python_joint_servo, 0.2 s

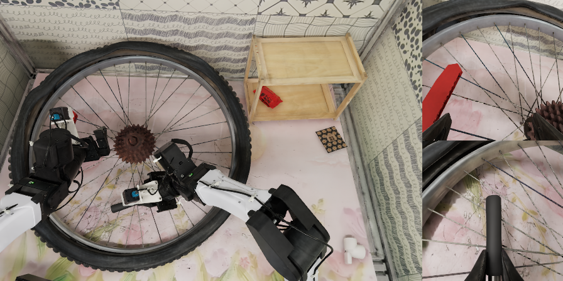R joints 48 112 72 -15 -35 -58, 248 102 83, -11 74 -67, 92 32 20, 19. L joints -13 75 41 4 -13 -18, 393 253 174, 87 2 -49, 12 -98 18, 93. Camera 5 -56 881, 48 -3 -88, 2 -100 4
right.servo_j([0.834, 1.961, 1.260, -0.266, -0.619, -1.005])
right.gripper.move(0.019)
left.servo_j([-0.225, 1.307, 0.717, 0.077, -0.231, -0.306])
left.gripper.move(0.093)

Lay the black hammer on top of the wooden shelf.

right.servo_j([0.847, 1.855, 1.312, -0.406, -0.603, -0.993])
right.gripper.move(0.000)
